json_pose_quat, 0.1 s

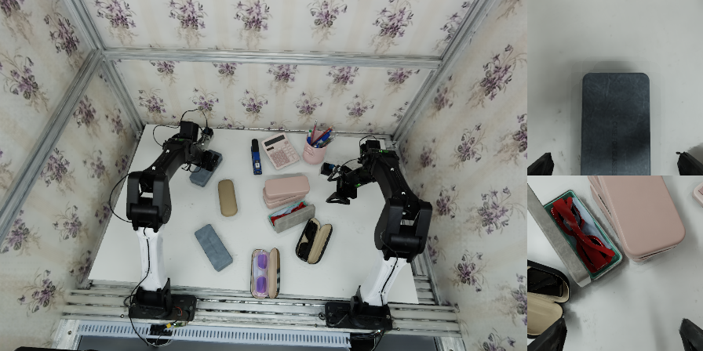R 386 -227 129, 7 58 -81, 99 -14 -2, 86. L 538 243 67, 44 -18 -88, -38 -92 -1, 92. Camera -121 -2 995, 54 1 -84, 4 -100 1
{"right": {"position": [0.386, -0.227, 0.129], "rotation": [0.207, -0.722, -0.621, -0.226], "gripper": 0.086}, "left": {"position": [0.538, 0.243, 0.067], "rotation": [0.044, 0.951, -0.190, 0.242], "gripper": 0.092}}

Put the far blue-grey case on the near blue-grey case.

{"right": {"rotation": [0.206, -0.721, -0.622, -0.226]}, "left": {"position": [0.533, 0.245, 0.043], "rotation": [0.044, 0.952, -0.190, 0.235]}}
